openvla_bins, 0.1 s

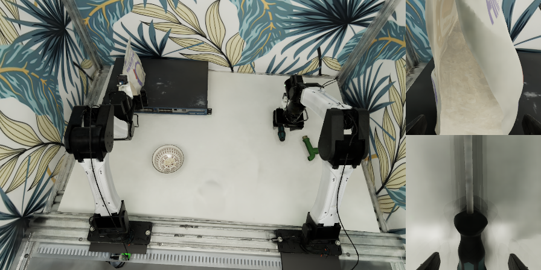R 326 -30 1006, -2 45 89, 100 9 -2, 64. L -291 -185 1003, -5 -73 68, 100 -4 3, 92. Camera 869, 2 -52 -86

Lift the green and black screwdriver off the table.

128 128 128 129 128 128 145 129 137 120 126 129 128 254
